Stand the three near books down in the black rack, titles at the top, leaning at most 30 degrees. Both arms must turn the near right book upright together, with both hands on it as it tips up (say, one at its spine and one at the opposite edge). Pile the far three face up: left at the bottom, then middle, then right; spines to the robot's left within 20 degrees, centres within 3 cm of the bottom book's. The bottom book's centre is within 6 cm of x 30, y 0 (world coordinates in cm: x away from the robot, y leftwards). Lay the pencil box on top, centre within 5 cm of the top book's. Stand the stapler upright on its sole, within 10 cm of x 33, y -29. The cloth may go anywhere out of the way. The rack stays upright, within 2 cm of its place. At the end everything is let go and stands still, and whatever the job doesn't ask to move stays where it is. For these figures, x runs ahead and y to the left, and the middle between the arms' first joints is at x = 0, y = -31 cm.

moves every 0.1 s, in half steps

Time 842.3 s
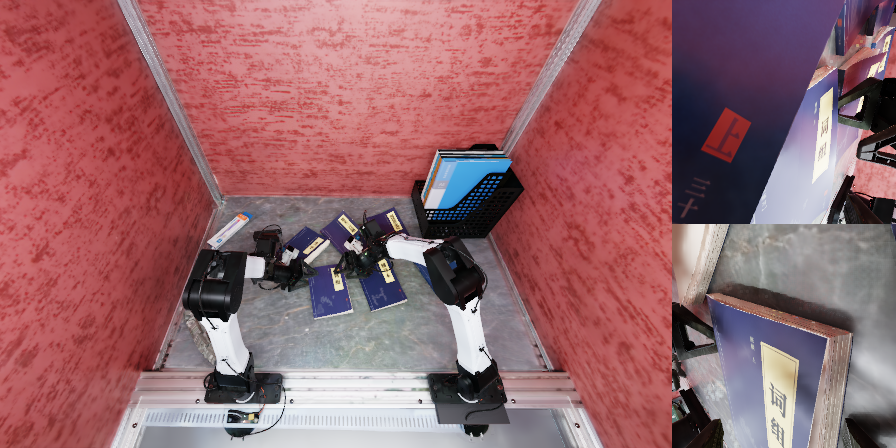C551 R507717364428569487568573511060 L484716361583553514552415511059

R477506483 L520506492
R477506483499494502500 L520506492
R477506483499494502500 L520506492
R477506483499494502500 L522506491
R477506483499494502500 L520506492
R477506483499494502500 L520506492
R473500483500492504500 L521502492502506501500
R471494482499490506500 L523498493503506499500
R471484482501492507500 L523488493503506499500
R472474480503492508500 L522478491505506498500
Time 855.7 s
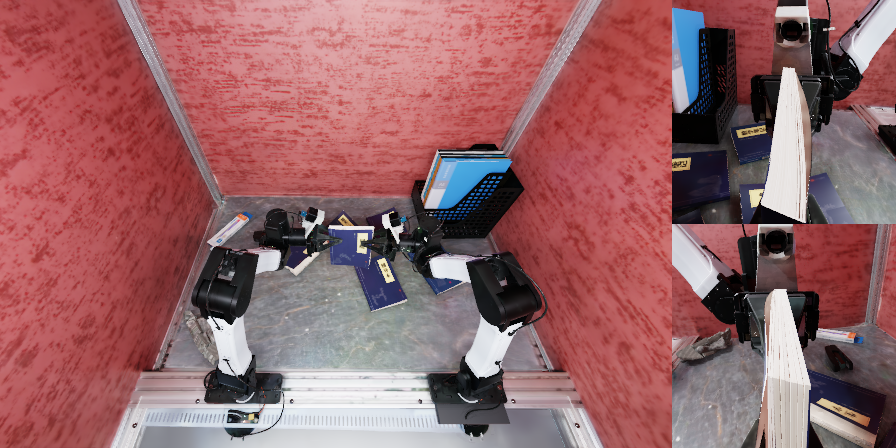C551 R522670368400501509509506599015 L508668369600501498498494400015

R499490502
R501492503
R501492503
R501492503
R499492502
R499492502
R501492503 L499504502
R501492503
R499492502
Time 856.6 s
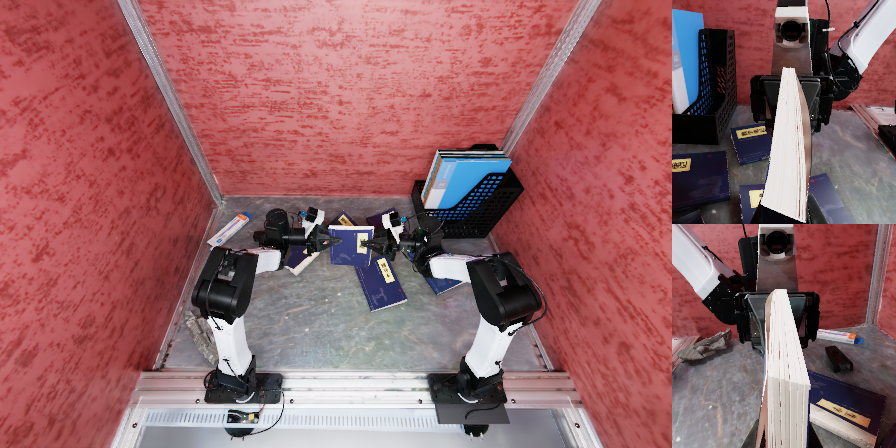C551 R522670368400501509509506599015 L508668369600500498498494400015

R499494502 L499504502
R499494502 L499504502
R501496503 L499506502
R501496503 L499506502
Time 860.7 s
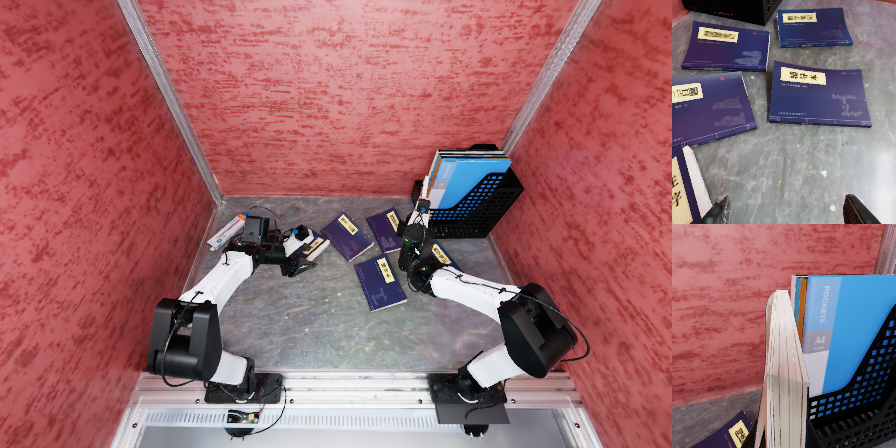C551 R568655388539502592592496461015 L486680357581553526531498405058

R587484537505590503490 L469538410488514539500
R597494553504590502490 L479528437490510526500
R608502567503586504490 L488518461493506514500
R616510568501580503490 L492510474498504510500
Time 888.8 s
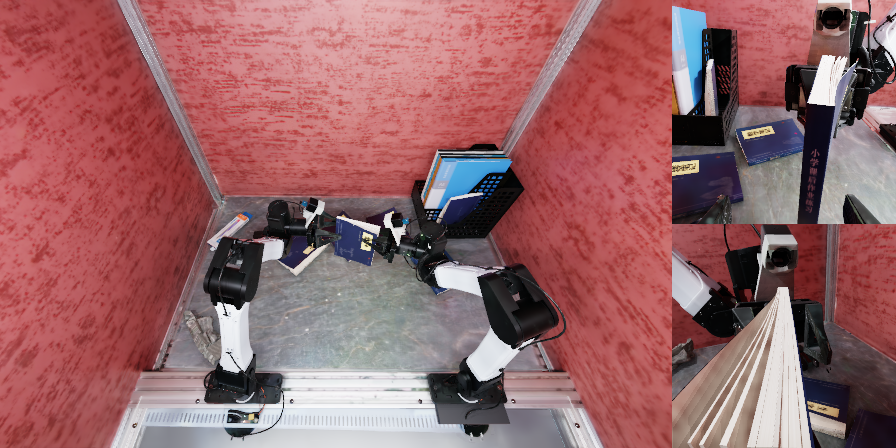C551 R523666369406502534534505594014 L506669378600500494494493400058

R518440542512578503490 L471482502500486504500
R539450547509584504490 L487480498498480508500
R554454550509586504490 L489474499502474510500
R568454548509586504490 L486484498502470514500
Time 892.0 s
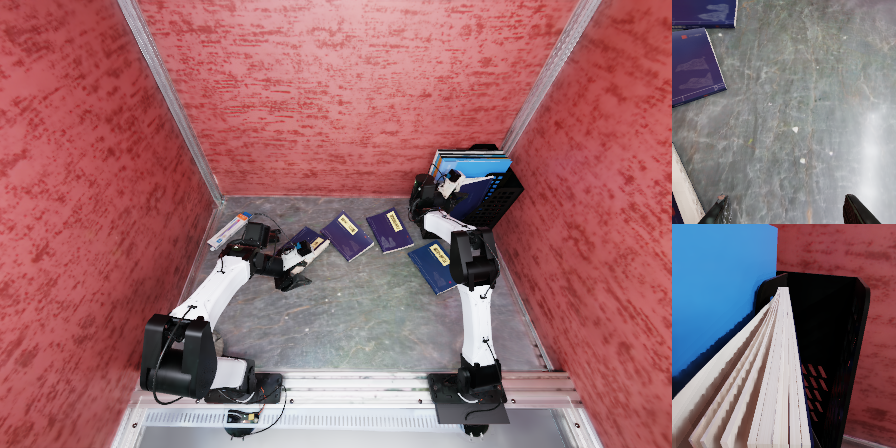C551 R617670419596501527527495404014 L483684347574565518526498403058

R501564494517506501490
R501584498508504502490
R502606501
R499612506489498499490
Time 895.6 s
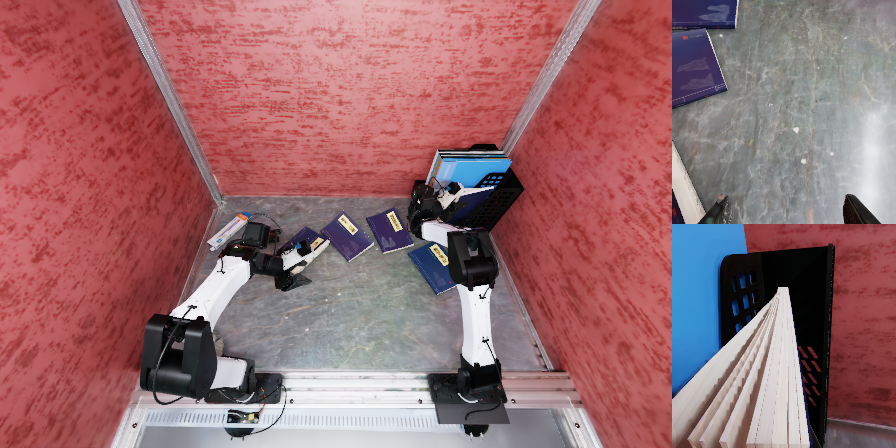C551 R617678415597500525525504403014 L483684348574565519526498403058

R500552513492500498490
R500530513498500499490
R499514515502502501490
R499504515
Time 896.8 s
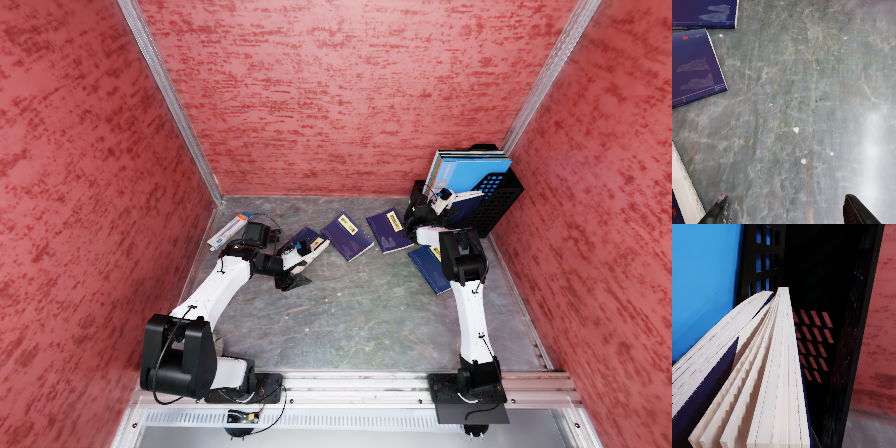C551 R617689418596500526526493404014 L483684348574565519526498403058

R500490504508502502490
R500490504508502502490
R500490504508502502490
R500492504506502501490
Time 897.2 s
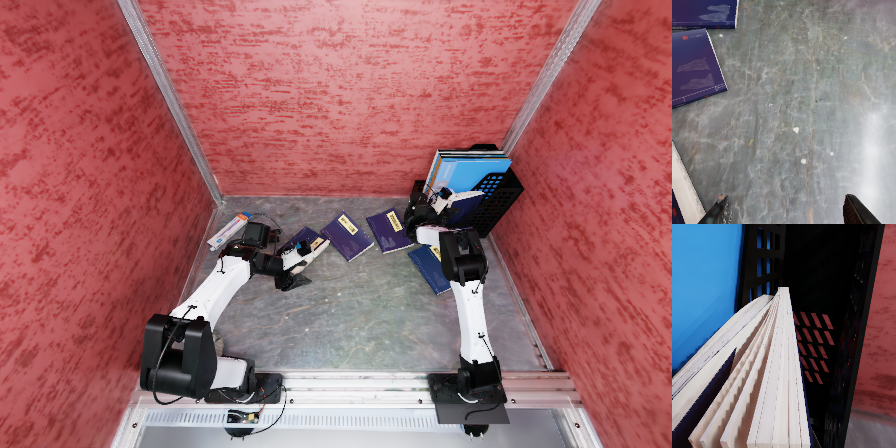C551 R617688419597500526526495404014 L483684348574565519526498403058

R501496503
hold
hold
hold
R499500506494500499490
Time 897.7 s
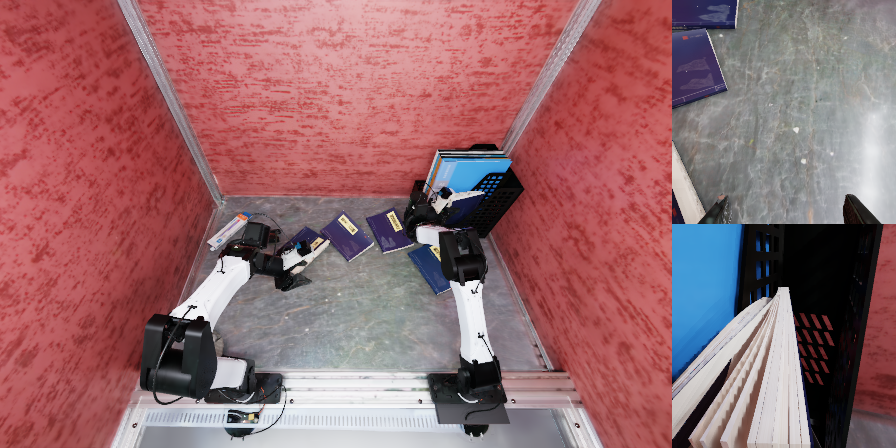C551 R617688419597500525525495403014 L483684348574565519526498403058

R500500513486500496490
R498500513486500496521
R500502509488498497521
R499502506489496499518
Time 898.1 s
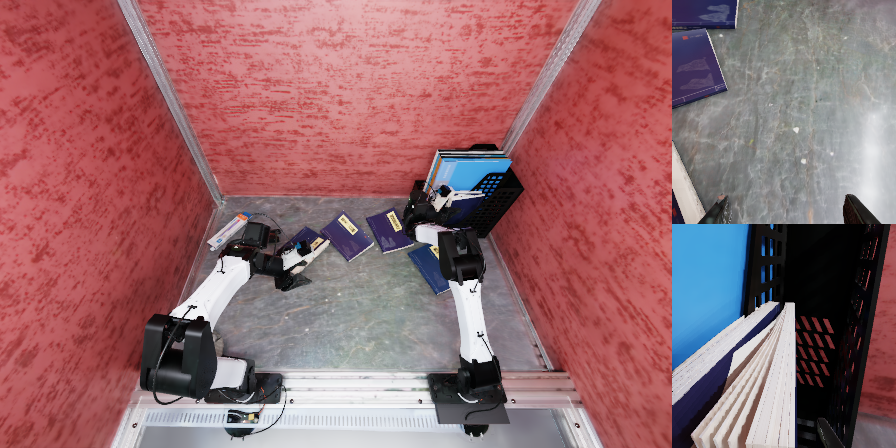C551 R616688420597499524524494403033 L483684348574565519526498403058

R501506503489498499500
R502506501490498498500
R502504501492498498500
R503502499494498499500
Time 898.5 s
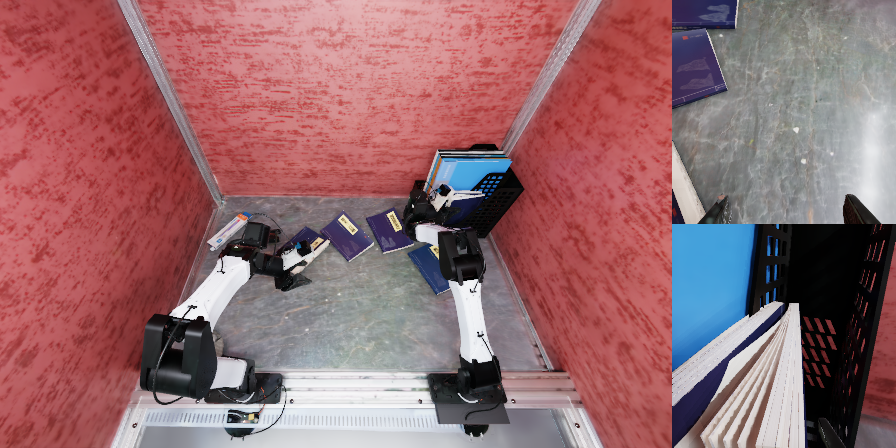C551 R616688420597500524524492403033 L483684348574565519526498403058

R501506498
R501506498
R487494494498494499500
R471482491502488501500
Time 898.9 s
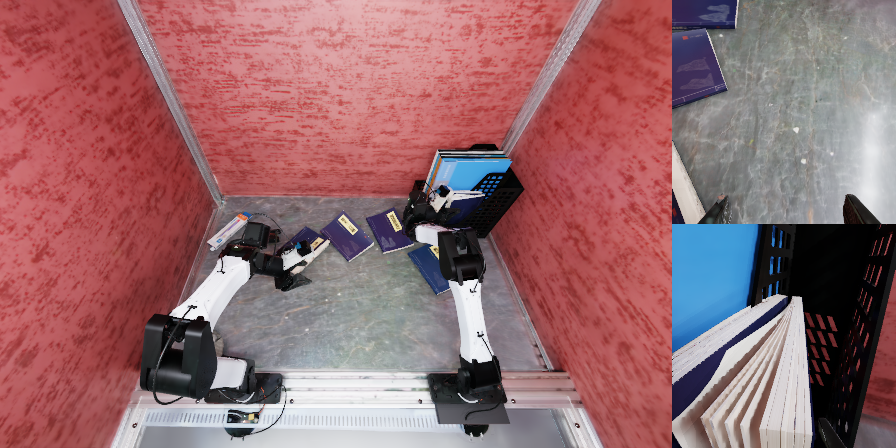C551 R616690420597500526526488404033 L483684348574565519526498403058

R450456485504486502500
R433418484510484502500
R416388482516484503500
R414382477516484503500
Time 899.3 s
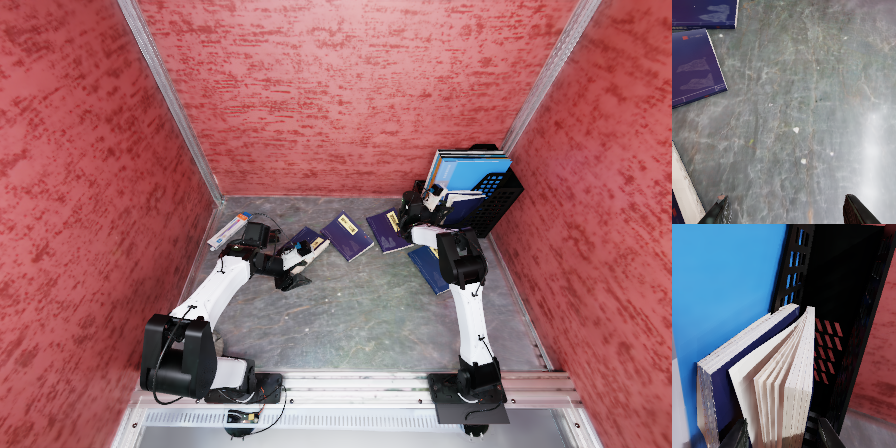C551 R606683419593501536535488407033 L483684348574565519526498403058

R416408462514474504540
R417434447511464505540
R427430454514452509528
R433406473525444516507
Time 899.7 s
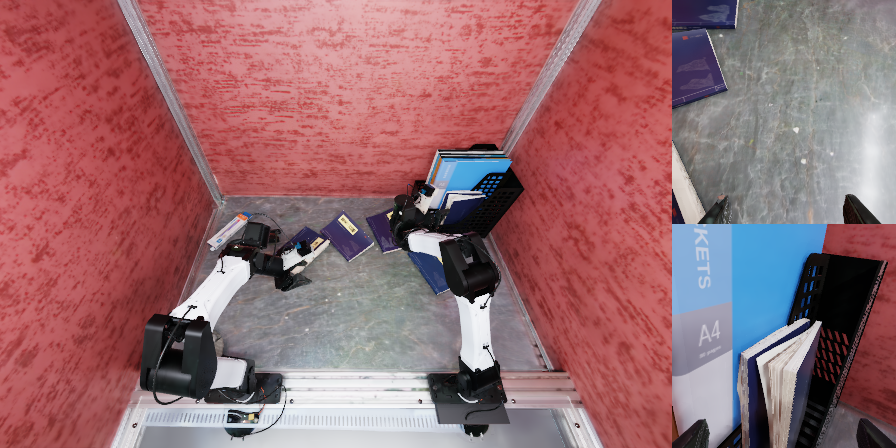C551 R593674412584502554554488417077 L483684348574565519526498403058

R458412491522450524500
R479436499512458526500
R494488499494470526500
R505532494480478524500
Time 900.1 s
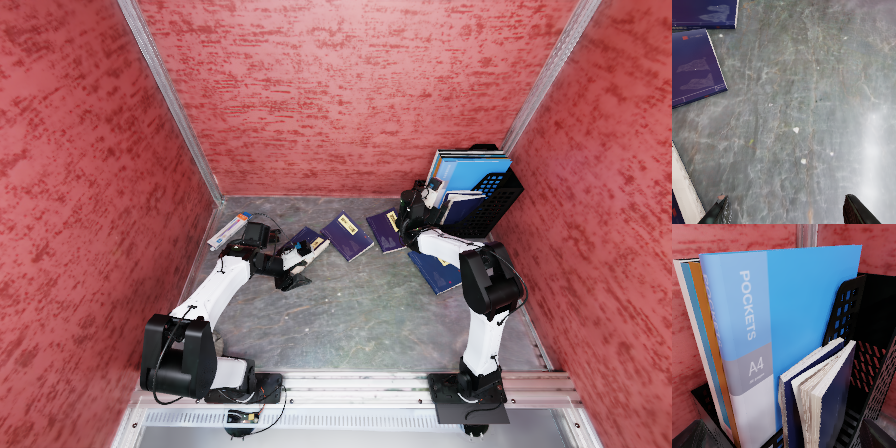C551 R589665411570508571571500430078 L483684348574565519526498403058

R516562481471486524500
R519570469467492527500
R523572456465498528500
R526572446464502529500
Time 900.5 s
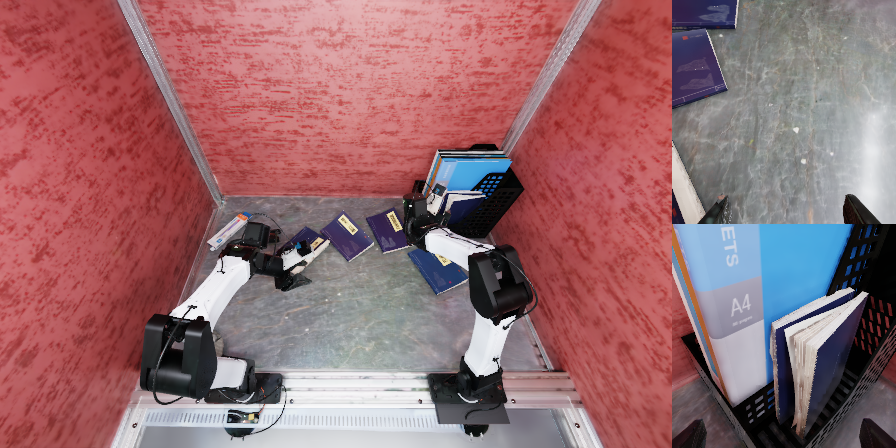C551 R591677408564530571575495434079 L483684348574565519526498403058

R529580434458504533500
R531588424452506535500
R537596418448510540500
R538598414444514544500
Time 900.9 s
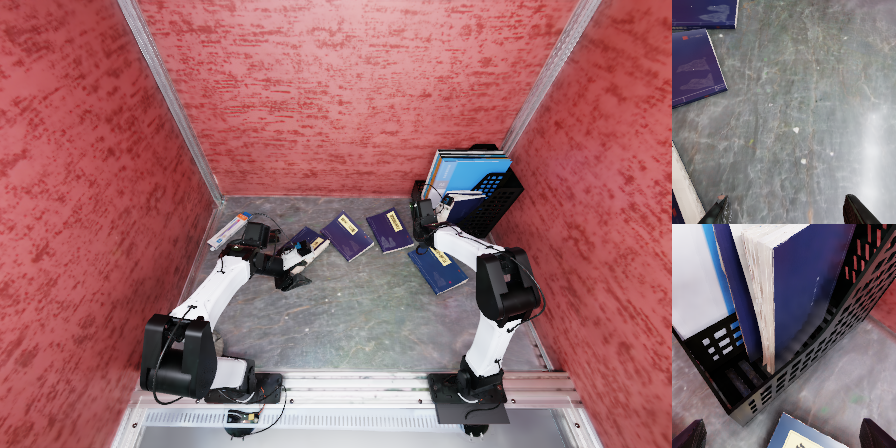C551 R597692398558557558575491434079 L483684348574565519526498403058

R545586419447522550500
R548572432452528555500
R550560446457534557500
R547564452458538560500
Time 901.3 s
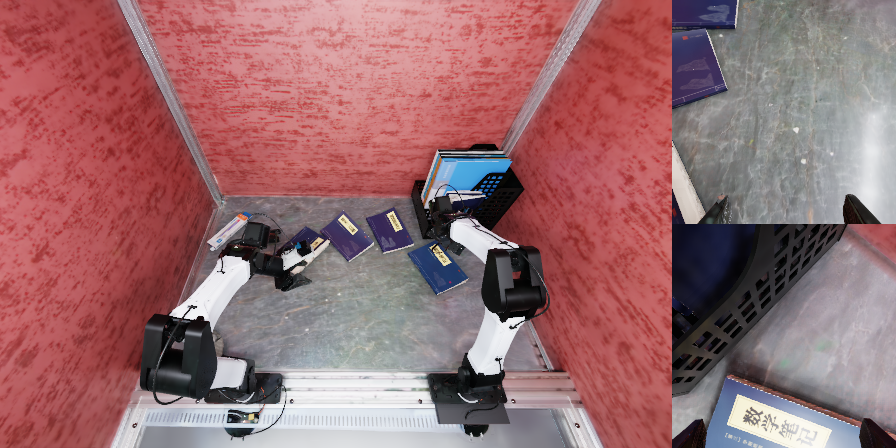C551 R607701390545582534567494426079 L483684348574565519526498403058

R545562451458540560500
R544554454462542562500
R542546458466542562500
R541544460470542563500
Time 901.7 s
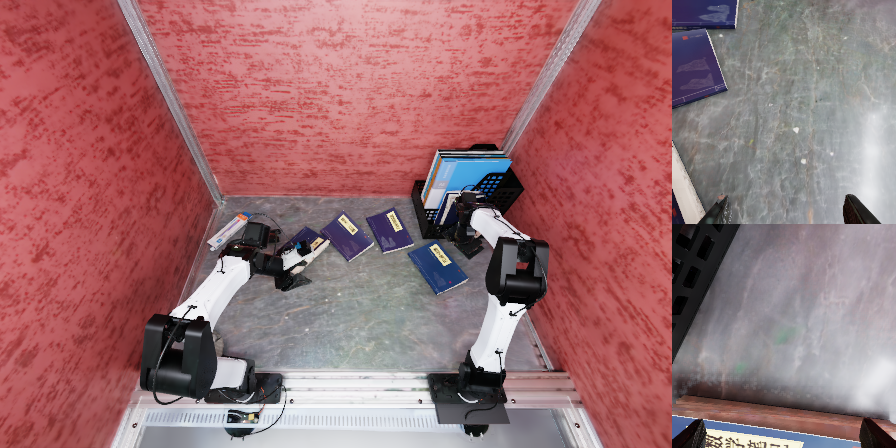C551 R617709386522597513549500413079 L483684348574565519526498403058

R519532465477530544500
R498520472483516527500
R483508481488504512500
R481500493493500506500
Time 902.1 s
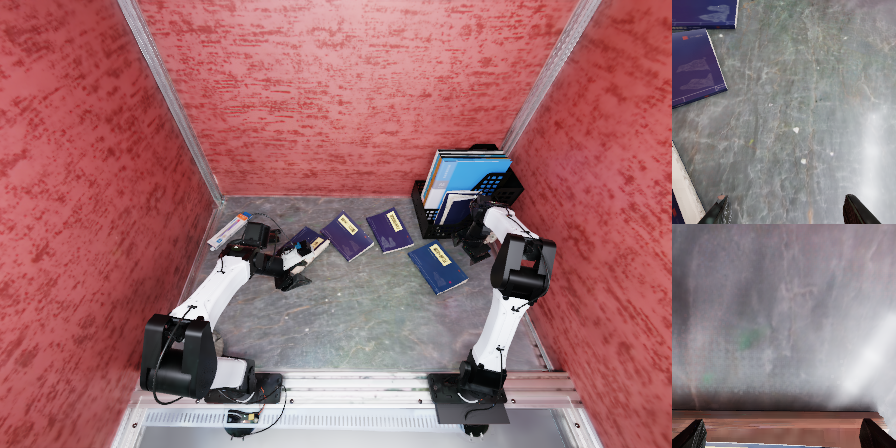C551 R620712382507600504540501408079 L483684348574565519526498403058

R490500498
R497502496
R499504497
R501504498
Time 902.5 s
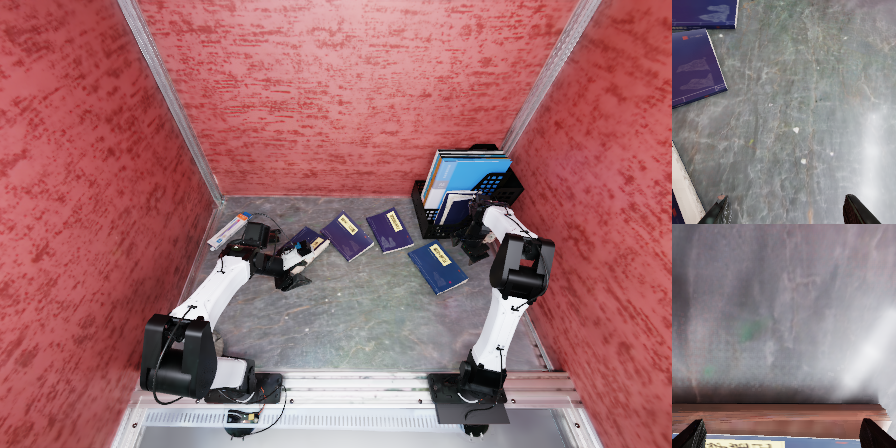C551 R618712382506600503540500408079 L483684348574565519526498403058

hold
R504500500
R504498500
R504498500
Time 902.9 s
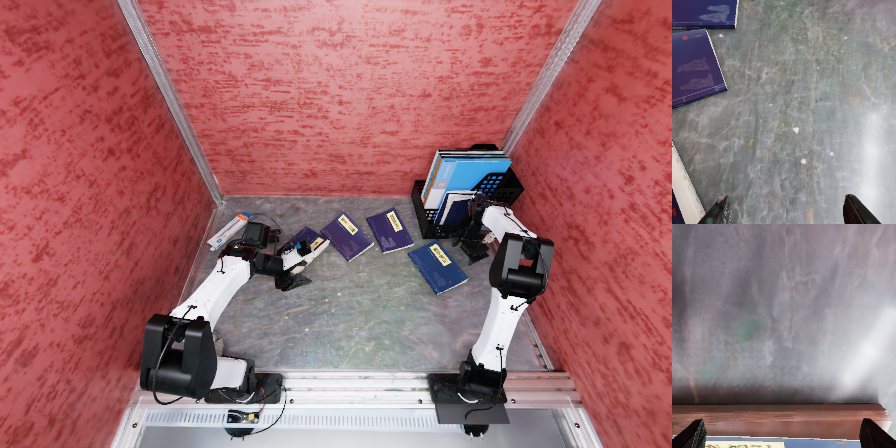C551 R618712382506600502540499408079 L483684348574565519526498403058

R504498500
hold
hold
hold
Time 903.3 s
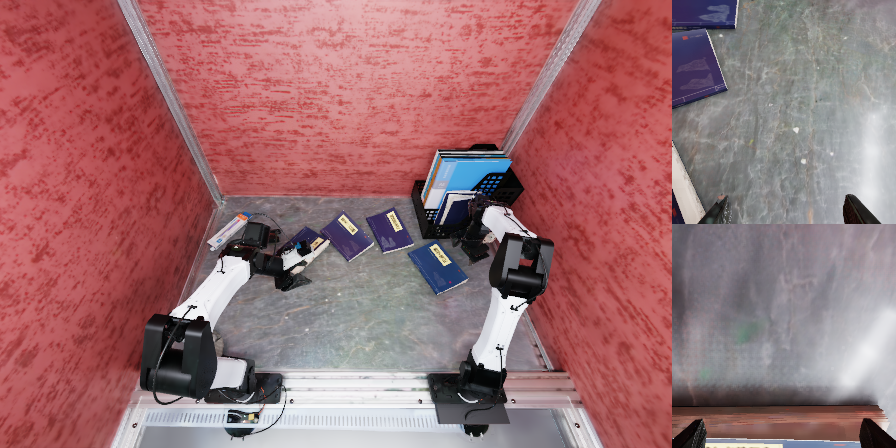C551 R619712382507600502540499408079 L483684348574565519526498403058

hold
R500514500
R499530497501502498500
R499544497
R497558492
R499558497
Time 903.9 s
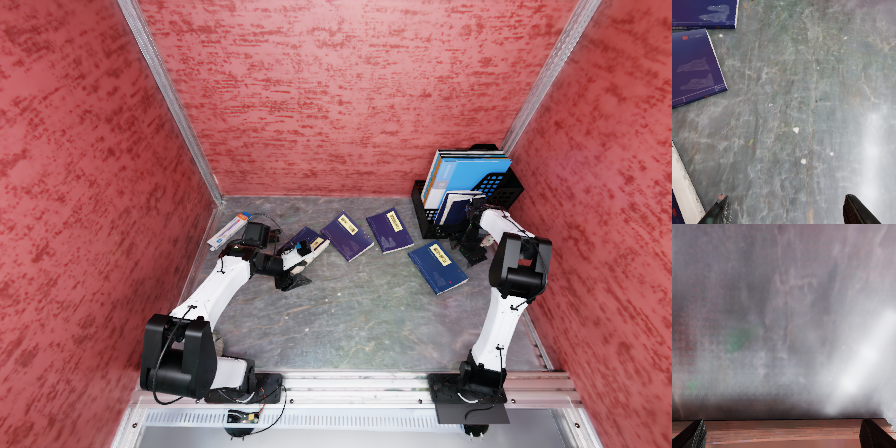C551 R619717381508600502539499408079 L483684348574565519526498403058

R500556500
R500548500
R499540497
R497528496
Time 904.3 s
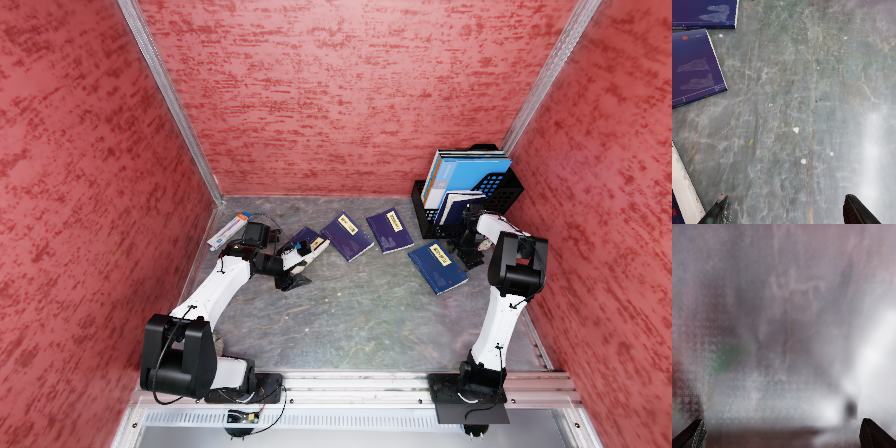C551 R619722381508600502539499408079 L483684348574565519526498403058

R497522496
R495516496
R493514492
R488512488496502500500
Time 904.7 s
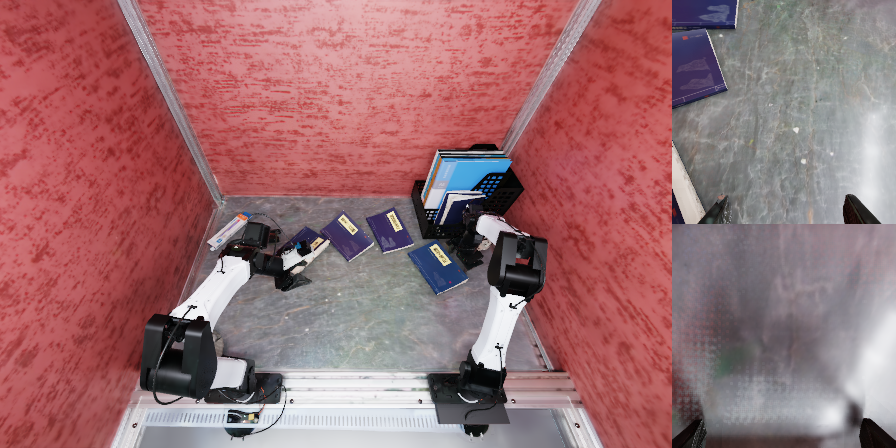C551 R618723382508600503539500408079 L483684348574565519526498403058

R483512485
R475510484496502505500
R467510480497504507500
R464512478497504507500
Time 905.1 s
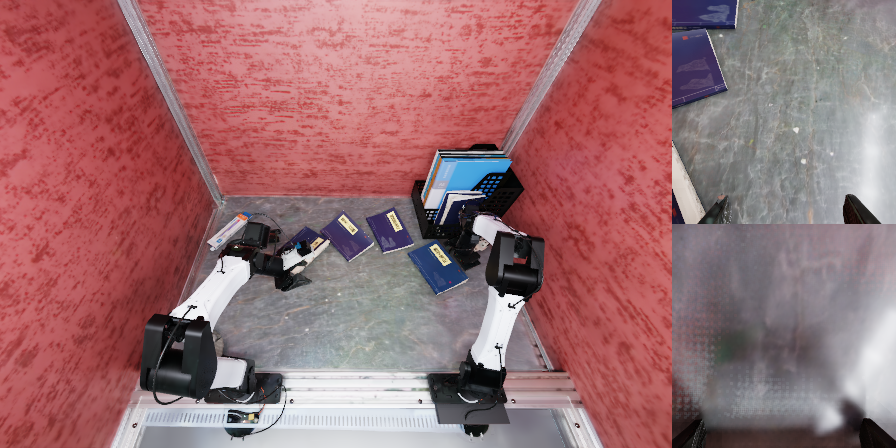C551 R616723381509600502538499408079 L483684348574565519526498403058

R458514476498506508500
R447514471498506508500
R443512466498508508500
R432512461498510510500
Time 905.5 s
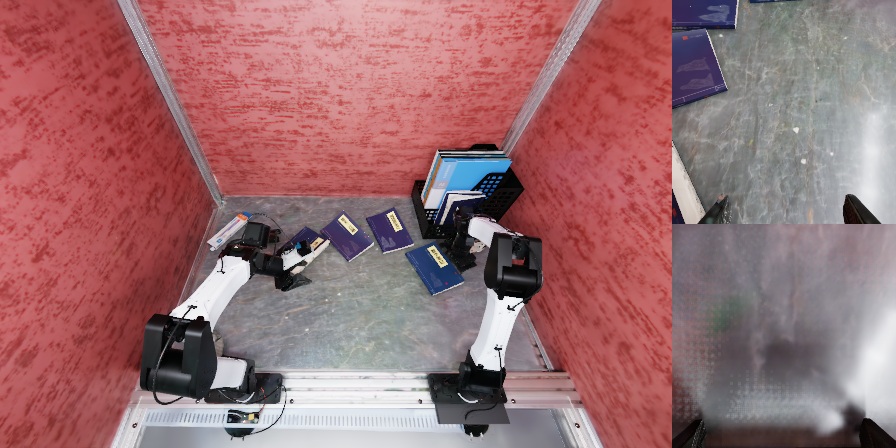C551 R612723380512599503536499407079 L483684348574565519526498403058

R420512458498514510500
R408512452497516512500
R399512448497516512500
R423512457496514514500
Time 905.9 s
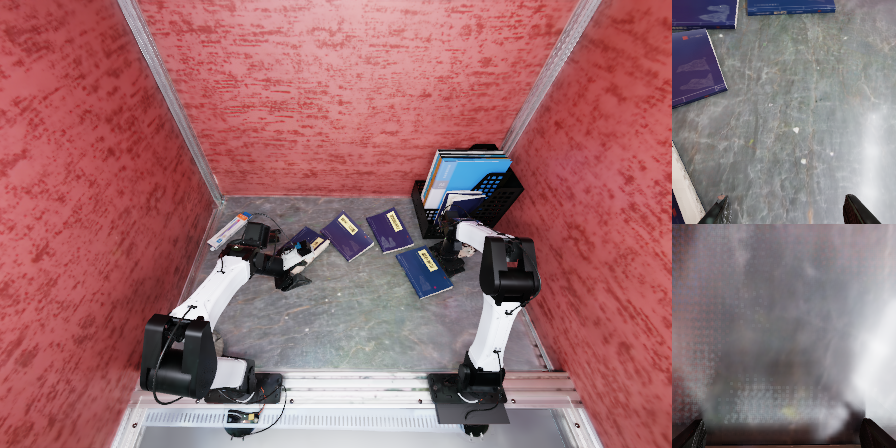C551 R601723375513599503532499405079 L483684348574565519526498403058

R424512455496514514500
R420510453496516514500
R430512456496512514500
R418512453494512513500
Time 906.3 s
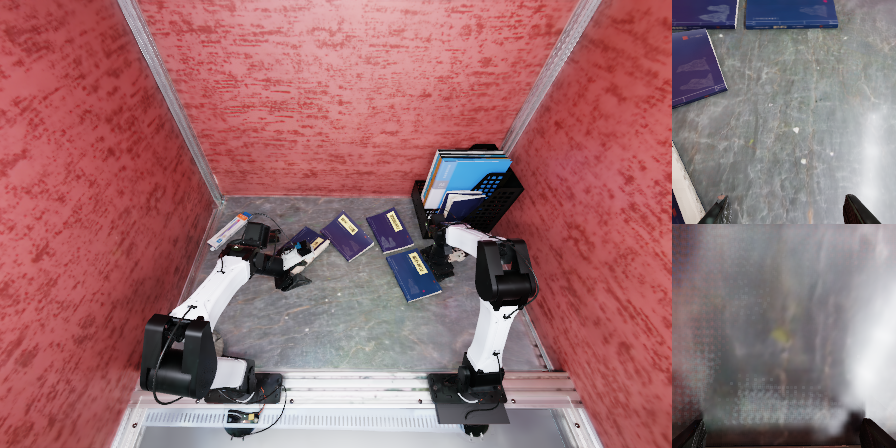C551 R592723371513599503528499404079 L483684348574565519526498403058

R417510452494514513500
R432510457494512513500
R421510452492512512500
R419510451492514512500
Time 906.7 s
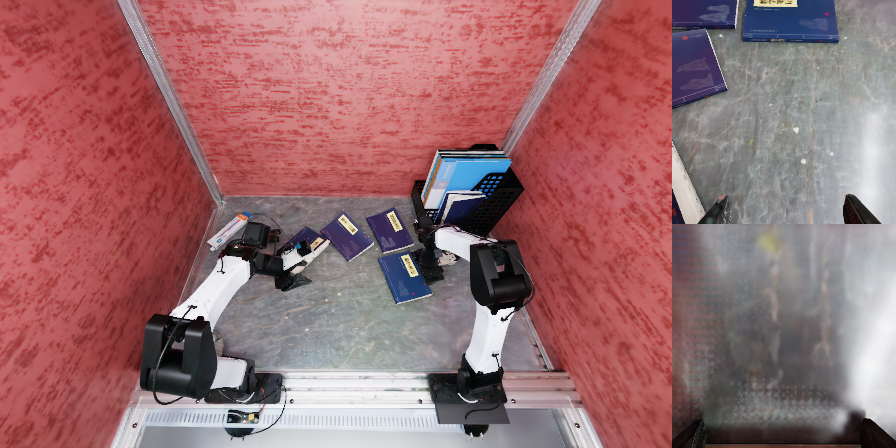C551 R583723368513599503525500403079 L483684348574565519526498403058

R433510455492512512500
R424510451492512512500
R420510449490514511500
R435510454490512511500
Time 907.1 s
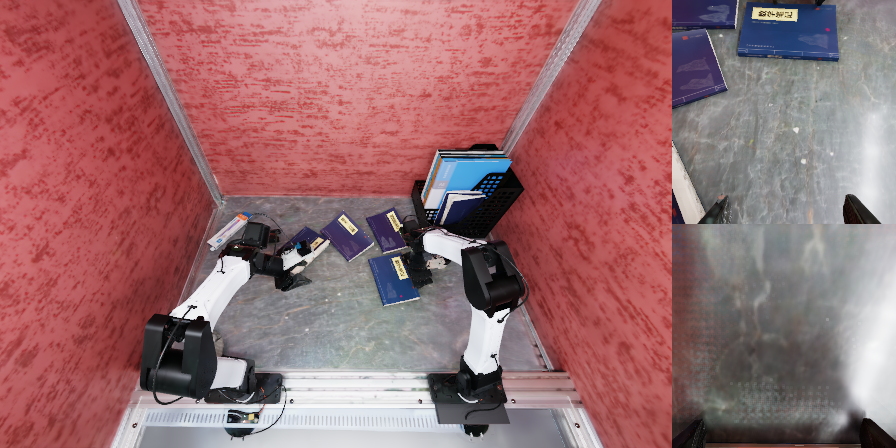C551 R572723365512599503522500402079 L483684348574565519526498403058

R425510453490510511500
R426510456491512509500
R445508461493510506500
R450508465493506506500
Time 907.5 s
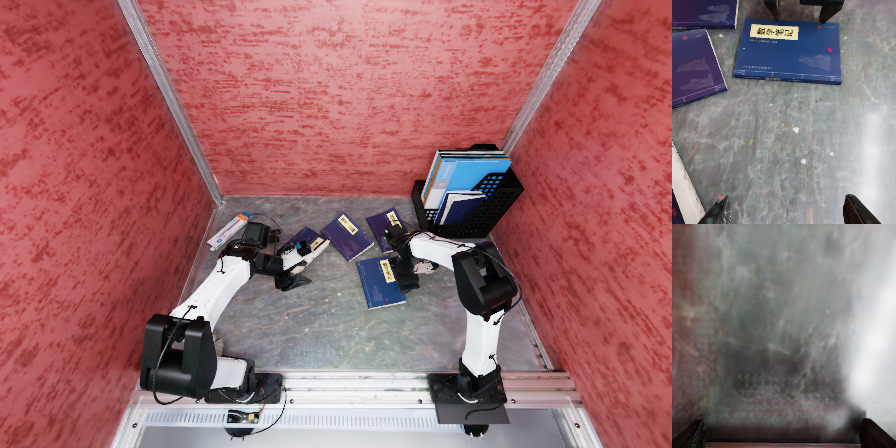C551 R561723361510600502520500402079 L483684348574565519526498403058

R462508473492504503500
R482504476491502500500
R498500481493498497500
R516488481491496496500
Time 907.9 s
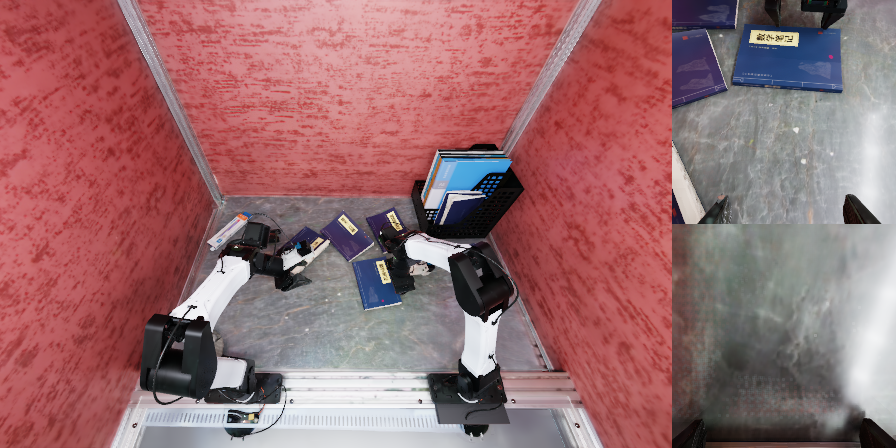C551 R558723359510599501519499402079 L483684348574565519526498403058

R529478481490496493500
R528456491495498497500
R526436506501500503500
R521442508
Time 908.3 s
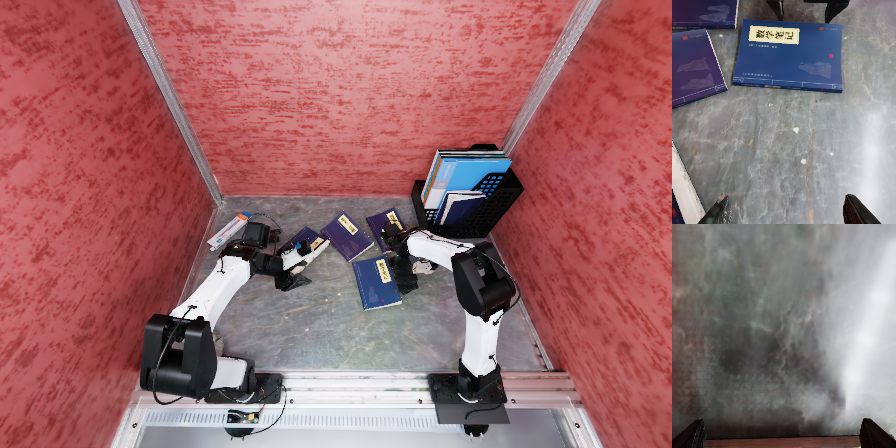C551 R561719360511599499519497402079 L483684348574565519526498403058

R514454504
R508474493
R507484490
R506484492
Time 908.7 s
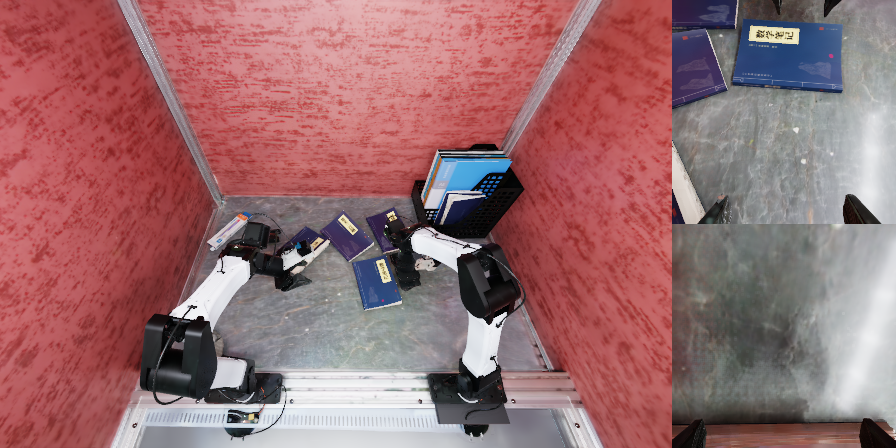C551 R562717360511599500518498402079 L483684348574565519526498403058

R505486494
R504486495
R502490496
R502496496
